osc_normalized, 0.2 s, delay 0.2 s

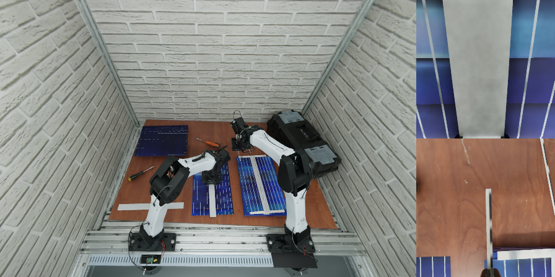R 456 -111 108, 38 0 -92, 4 -100 1, 3. L 273 43 19, -1 1 -100, 4 -100 -1, 28. Camera -122 63 878, 64 0 -77, 1 -100 0

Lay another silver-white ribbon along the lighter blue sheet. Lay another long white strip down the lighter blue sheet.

[0.000, 0.000, 0.000, 0.000, 0.000, 0.000, 1.00, 0.000, 0.000, 0.000, 0.000, 0.000, 0.000, 0.11]
